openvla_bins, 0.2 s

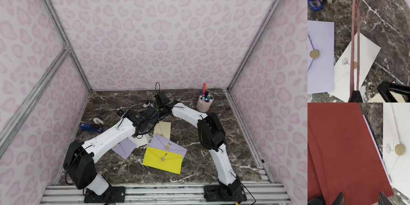R -72 117 886, -85 48 23, 47 48 74, 41. L -118 128 813, -34 11 93, 59 -75 30, 1. Camera 890, 0 -63 -77

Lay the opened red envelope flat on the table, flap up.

128 128 128 128 128 128 116 127 127 128 129 128 128 0
